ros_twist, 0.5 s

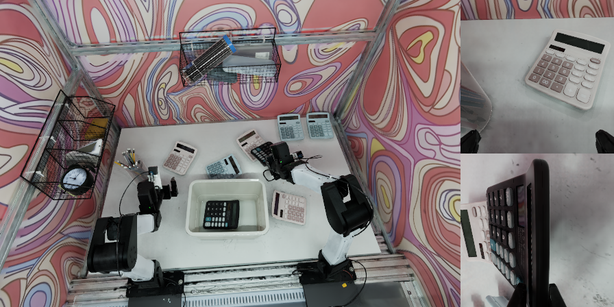R 432 -169 71, 62 12 -77, -71 -34 -62, 14. L 382 304 79, 90 0 -44, -1 -100 -2, 95. Camera -128 24 997, 56 -2 -83, -6 -100 -2

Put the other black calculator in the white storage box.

right_twist: {linear: {x: 0.000, y: 0.000, z: 0.000}, angular: {x: -0.01, y: 0.00, z: 0.00}}
right_gripper: {position: 0.000}
left_twist: {linear: {x: 0.000, y: 0.000, z: 0.000}, angular: {x: 0.00, y: 0.00, z: 0.00}}
left_gripper: {position: 0.095}
